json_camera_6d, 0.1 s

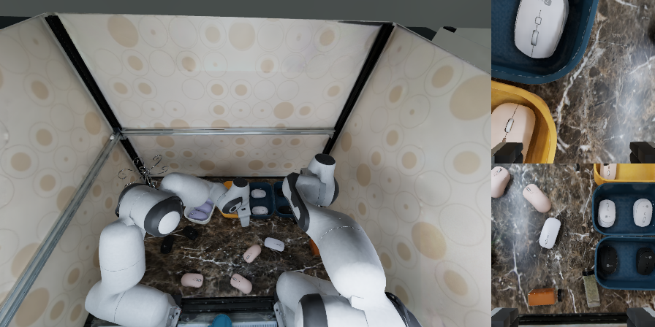R 268 169 899, -3 65 76, -1 -76 65, 77. L -26 290 1114, -1 72 70, 25 67 -69, 76. Camera 1128, 3 -66 -75
{"right": {"position": [0.268, 0.169, 0.899], "rotation": [-0.999, -0.011, -0.035, -0.014, -0.756, 0.655], "gripper": 0.077}, "left": {"position": [-0.026, 0.290, 1.114], "rotation": [0.968, -0.171, 0.185, 0.251, 0.674, -0.694], "gripper": 0.076}}

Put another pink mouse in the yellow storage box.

{"right": {"position": [0.268, 0.169, 0.899], "rotation": [-0.999, -0.011, -0.035, -0.015, -0.756, 0.655], "gripper": 0.078}, "left": {"position": [-0.019, 0.321, 1.075], "rotation": [0.927, -0.267, 0.264, 0.375, 0.653, -0.658], "gripper": 0.078}}
